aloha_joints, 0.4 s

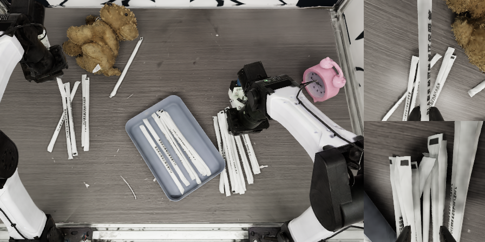R joints 17 103 68 -54 -12 6, 294 -184 49, -6 19 -98, 18 -96 -19, 27. L joints 1 119 107 -69 -2 -22, 428 312 122, 11 4 -99, 39 -92 1, 7. Camera 52 -29 843, 32 0 -95, 0 -100 0
[0.025, 2.073, 1.865, -1.208, -0.042, -0.387, 0.08, 0.291, 1.805, 1.189, -0.949, -0.203, 0.097, 0.32]

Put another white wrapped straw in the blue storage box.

[-0.093, 1.938, 1.744, -1.226, -0.072, -0.550, 0.06, 0.298, 1.790, 1.200, -0.976, -0.157, 0.090, 0.18]
